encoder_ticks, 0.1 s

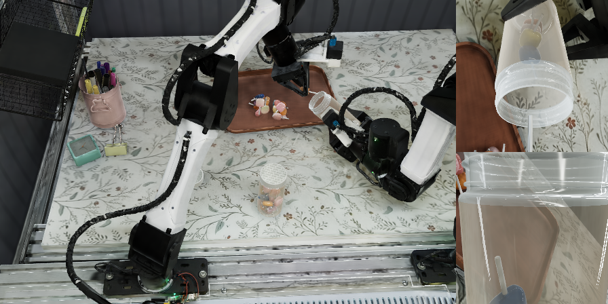R joints 38 109 18 79 21 -40, 344 -112 72, 94 28 -19, 33 -65 68, 53. L joints -32 134 136 -83 29 70, 367 -17 156, -12 -47 -87, -97 24 1, 20. Camera -399 182 861, 64 -3 -77, -4 -100 0
2478,3283,2255,2943,2288,1589,53,1687,3569,3600,1100,2383,2841,20

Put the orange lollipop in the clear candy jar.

2478,3283,2255,2943,2288,1589,13,1676,3568,3565,1136,2383,2831,15
